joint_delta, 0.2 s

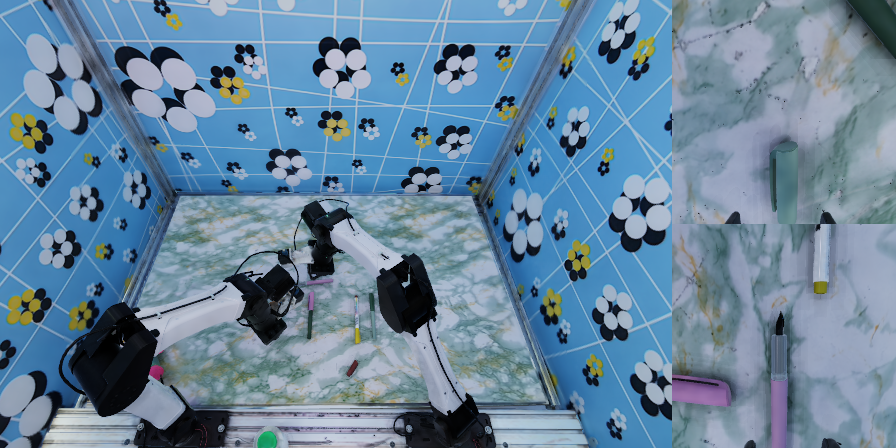R joints 36 135 120 -65 -14 -62, 385 21 66, 0 30 -95, 99 14 4, 31. L joints -39 91 55 -49 0 6, 216 125 47, 6 -5 -100, -72 -69 -1, 42. Camera -100 -45 895, 62 0 -78, 1 -100 0

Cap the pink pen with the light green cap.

R501515494501496507501 L502492497510508501501
